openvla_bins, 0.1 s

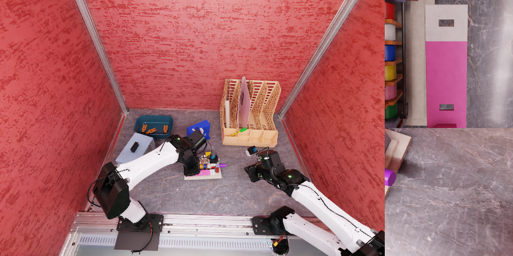R 276 198 805, -24 7 97, 93 -28 25, 21. L 18 200 764, 30 59 75, 8 76 -64, 13. Camera 872, 2 -63 -77

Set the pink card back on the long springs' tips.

128 128 128 128 128 128 58 133 118 129 128 128 128 0
